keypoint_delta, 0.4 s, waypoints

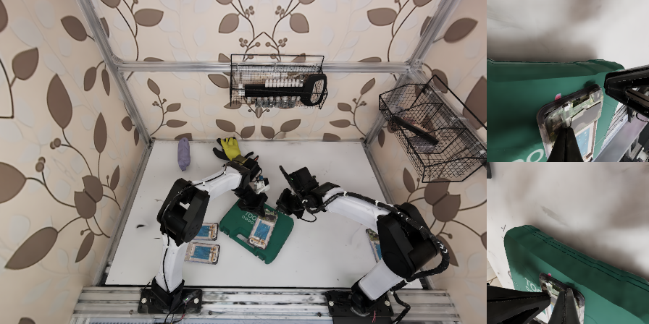R 132 815 440, -49 84 24, 74 55 -39, 0. L 67 824 420, 51 82 -25, 73 -57 -38, 0. Camera 899, 0 77 63, 100 1 0

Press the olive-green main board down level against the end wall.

R496507501500500500500500500 L502502499493504498493503498
